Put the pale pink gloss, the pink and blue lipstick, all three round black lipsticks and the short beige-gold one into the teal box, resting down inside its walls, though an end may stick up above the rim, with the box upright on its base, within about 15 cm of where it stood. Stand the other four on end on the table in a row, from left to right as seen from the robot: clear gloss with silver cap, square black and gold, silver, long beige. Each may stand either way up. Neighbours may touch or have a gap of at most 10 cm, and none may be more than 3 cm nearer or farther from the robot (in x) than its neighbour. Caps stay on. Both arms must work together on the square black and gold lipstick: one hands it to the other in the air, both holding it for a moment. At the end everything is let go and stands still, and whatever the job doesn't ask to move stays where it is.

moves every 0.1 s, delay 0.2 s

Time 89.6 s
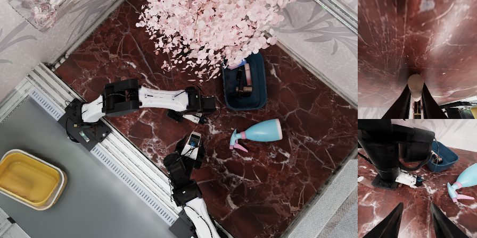C581 R517802280530550581594498466056 L500834314475596511453498412019

L501498498
L501498499
L501498499
hold
hold
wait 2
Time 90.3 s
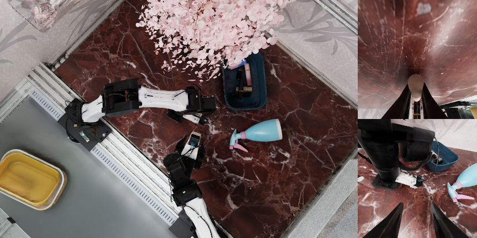C581 R517802280530550581594498466056 L501834313475596510453497412019

hold
L506496496498495494490
L512493492494490488490
L512474492491479476490
L508459495489470468490
L509449501491464458490
L517445505493461451490
L516461507497460449490
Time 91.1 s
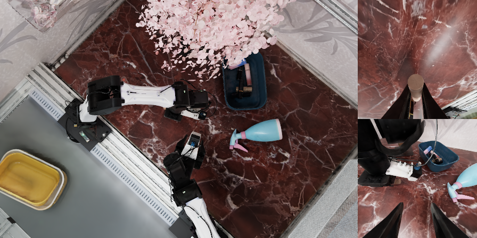C581 R517802280530550581594498466056 L501824312498600500470500405019

L512475509499458450490
L506485513503456451490
L504484517507454449490
L504477515512453446490
L501470517515452443490
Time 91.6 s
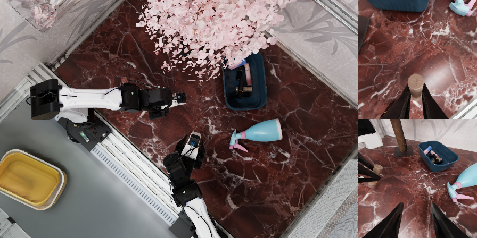C581 R517802280530550581594498466056 L495811313550586511517503401019

L500468511515453442490
L496468507514455442490
L494492501514466458490
L492516498514476474490
L493518502509483483490
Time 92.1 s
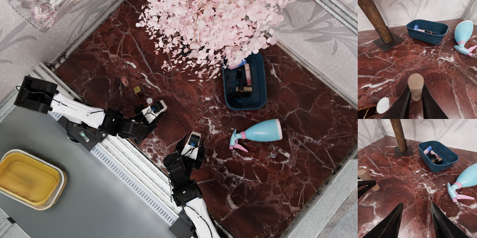C581 R517802280530550581594498466056 L490810310574545550554503416019

L495510504504488485490
L498499506500491484490
L499502505500493487490
L495509505501495493490
L493511505502495497490
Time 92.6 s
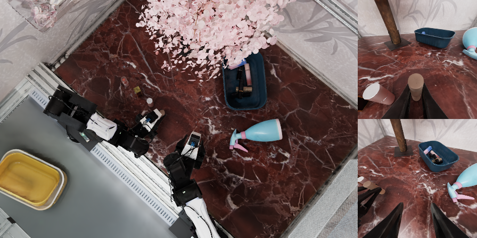C581 R517802280530550581594498466056 L489818309572530563565505424019

L493506505502496497490
L494504505502496497490
L494502505502496497490
L494501505502496497490
L494501505502496498490
